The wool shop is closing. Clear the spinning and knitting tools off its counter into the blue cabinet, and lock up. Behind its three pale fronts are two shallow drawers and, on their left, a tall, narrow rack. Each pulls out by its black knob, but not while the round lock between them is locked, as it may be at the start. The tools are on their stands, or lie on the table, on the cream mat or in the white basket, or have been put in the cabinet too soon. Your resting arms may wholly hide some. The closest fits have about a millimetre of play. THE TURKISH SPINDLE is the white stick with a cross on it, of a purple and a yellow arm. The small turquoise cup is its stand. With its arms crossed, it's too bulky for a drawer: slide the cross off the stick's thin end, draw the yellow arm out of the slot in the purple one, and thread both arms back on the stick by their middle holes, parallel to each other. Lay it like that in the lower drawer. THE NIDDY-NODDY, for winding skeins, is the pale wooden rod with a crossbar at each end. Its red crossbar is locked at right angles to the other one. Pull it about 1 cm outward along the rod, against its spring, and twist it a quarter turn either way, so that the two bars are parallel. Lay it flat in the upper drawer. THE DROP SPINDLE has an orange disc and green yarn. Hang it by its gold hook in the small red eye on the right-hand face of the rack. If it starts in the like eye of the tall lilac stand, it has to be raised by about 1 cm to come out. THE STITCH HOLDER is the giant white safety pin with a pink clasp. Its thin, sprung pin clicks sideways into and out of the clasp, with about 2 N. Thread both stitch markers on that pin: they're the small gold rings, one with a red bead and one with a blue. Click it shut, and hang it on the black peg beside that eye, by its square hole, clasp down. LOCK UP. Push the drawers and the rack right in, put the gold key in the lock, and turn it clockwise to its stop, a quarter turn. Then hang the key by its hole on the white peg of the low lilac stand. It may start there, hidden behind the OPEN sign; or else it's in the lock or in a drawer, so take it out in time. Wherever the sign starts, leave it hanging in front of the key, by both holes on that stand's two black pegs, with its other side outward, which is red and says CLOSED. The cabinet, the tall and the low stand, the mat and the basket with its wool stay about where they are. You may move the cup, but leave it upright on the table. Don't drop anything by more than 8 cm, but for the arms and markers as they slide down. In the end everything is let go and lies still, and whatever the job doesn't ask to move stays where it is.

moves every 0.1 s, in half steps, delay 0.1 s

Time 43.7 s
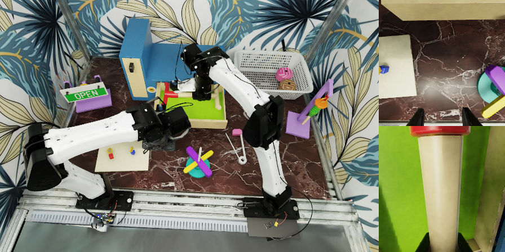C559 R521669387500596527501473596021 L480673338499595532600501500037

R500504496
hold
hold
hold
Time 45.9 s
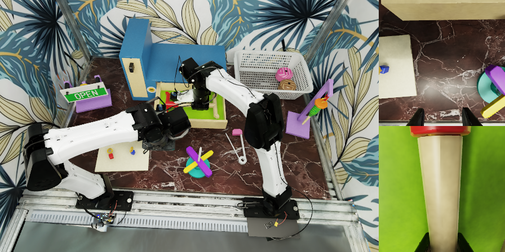C559 R521683387503596527501473596038 L480673338499595532600501500037

R512480483
R511458481
R511436481
R506408487503498503500
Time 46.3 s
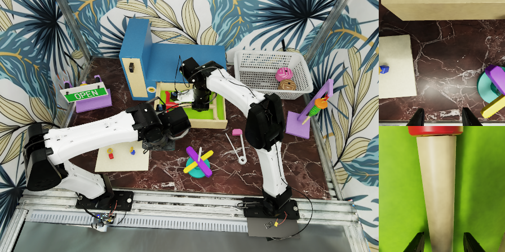C559 R522681386504597526501474597039 L480673338499595532600501500037

R500392491508498506500
R501402492508498506500
R502416490507498505500
R506446487
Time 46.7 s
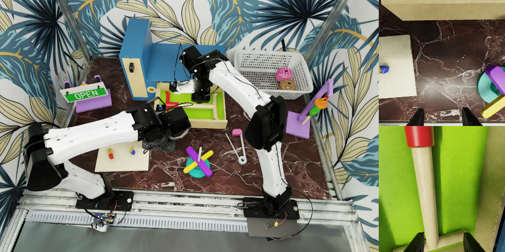C559 R520667387499595532502469595039 L480673338499595532600501500037

R508470486
R508486486
R507488488
R504486491
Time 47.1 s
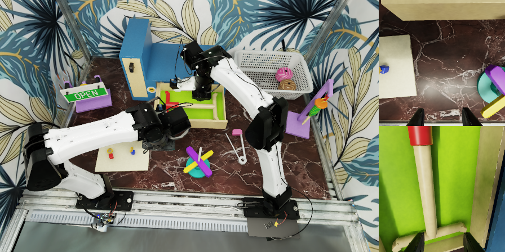C559 R521665386500595531502469595039 L480673338499595532600501500037

R504486491
R503486493
R502486496
R501486498
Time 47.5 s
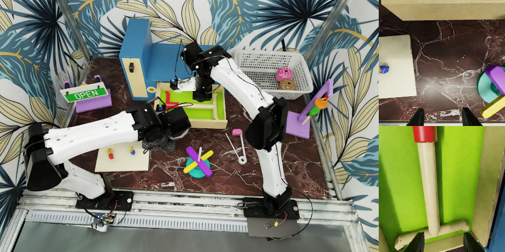C559 R522665385500595530502470595039 L480673338499595532600501500037

R500490500
hold
hold
R499504502
